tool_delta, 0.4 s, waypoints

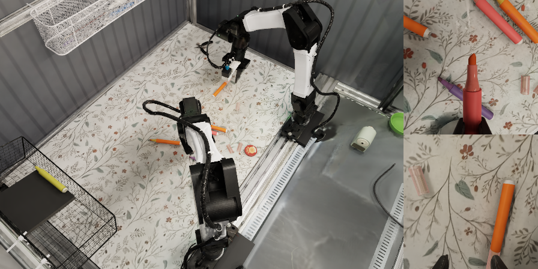R 128 921 879, -13 95 -27, -89 1 45, 36. L -6 889 534, 8 94 33, 92 -20 34, 14. Camera 998, 0 84 55, 100 0 0

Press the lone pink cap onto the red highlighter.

R554440530509484465501 L494530492488500518486
